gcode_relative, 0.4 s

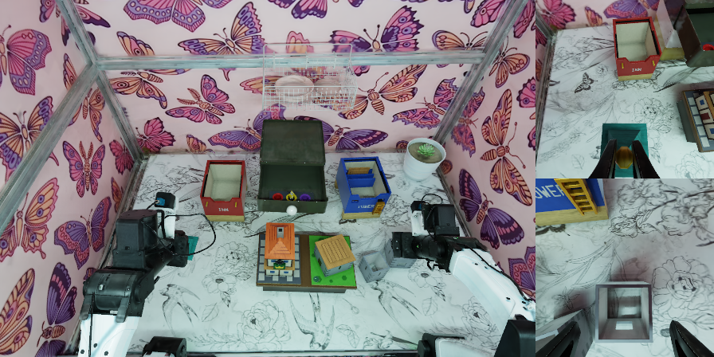R 290 -320 102, 50 -3 -87, -5 -100 0, 80. L 233 281 274, 74 -9 -66, -13 -99 -1, 13. Camera -123 71 906, 64 0 -77, -1 -100 -1

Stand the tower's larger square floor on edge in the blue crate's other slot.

T1 G91 G1 X-20.7 Y37.2 Z47.6 A0.9 B-13.2 C1.4 S81.7
T2 G91 G1 X0.0 Y0.0 Z0.0 A0.0 B0.0 C0.0 S6.8
